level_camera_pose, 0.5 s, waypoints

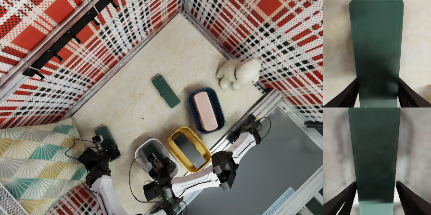R -8 856 -288, -15 97 21, 78 -1 62, 80. L -295 858 -204, -10 97 23, 90 -1 43, 68. Camera 882, 0 100 3, 100 0 0
R498714178485597521578499562080 L426715199490597523590499543068

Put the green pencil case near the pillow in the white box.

R500686188478596519579506561081 L444690194490597523590499543052
